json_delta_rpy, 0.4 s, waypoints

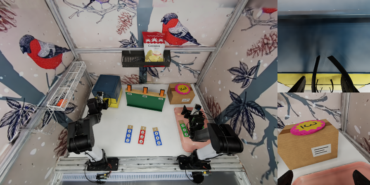R 362 -353 127, 97 -20 -15, -22 -97 -9, 96. L 445 349 140, 92 -12 -38, -14 -99 -2, 53. Camera -116 61 899, 64 0 -77, -1 -100 -1

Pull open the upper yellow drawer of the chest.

{"right": {"position": {"x": 0.0, "y": 0.1, "z": 0.1}}, "left": {"position": {"x": -3.7, "y": -0.1, "z": -17.3}, "rotation": {"roll": -0.9, "pitch": 2.7, "yaw": 0.0}, "grip": 0.56}}
